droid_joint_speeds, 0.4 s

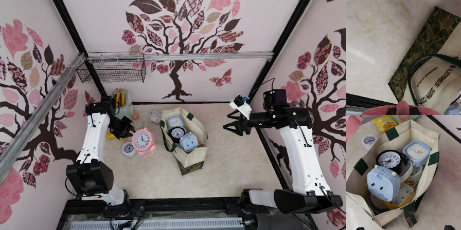R joints -1 76 98 -79 -47 -44, 267 -187 379, 38 73 -57, 86 -51 -7, 70. L joints 7 92 96 -88 27 -43, 297 256 255, 15 -44 -89, 71 -58 40, 12. Camera -116 60 891, 64 -1 -77, -2 -100 -1

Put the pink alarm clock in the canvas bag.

[0.00, 0.00, 0.00, 0.00, 0.00, 0.00, 0.23, -0.39, 0.18, 0.44, 0.25, 0.10, -0.11, 1.00]
